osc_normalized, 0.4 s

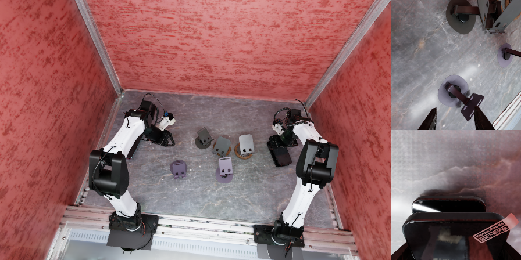R 418 -354 25, 9 2 -100, 26 -97 0, 72. L 327 190 137, 7 -53 -85, -42 -79 45, 40. Camera -119 45 961, 54 3 -84, 8 -100 1

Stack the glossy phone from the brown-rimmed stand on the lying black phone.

[0.002, -0.001, -0.003, 0.002, 0.001, 0.002, -0.19, 0.000, 0.000, 0.000, 0.000, 0.000, 0.000, 0.16]
